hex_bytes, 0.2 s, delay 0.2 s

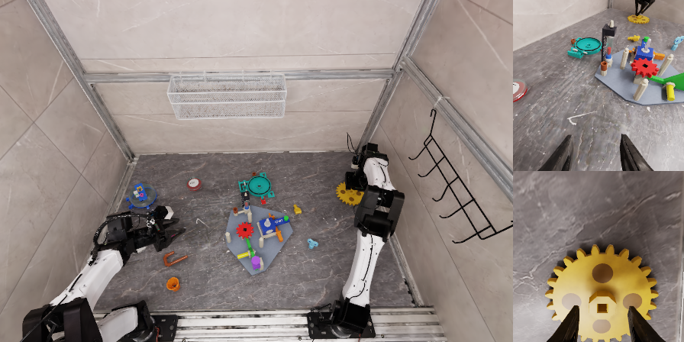R 411 857 606, 4 98 20, 99 -2 -14, 46. L -276 761 382, 72 43 54, 60 0 -80, 41. Camera 896, -1 77 64, 100 1 0

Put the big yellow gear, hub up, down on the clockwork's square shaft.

8088047FD8058027DF802800800800800800800909
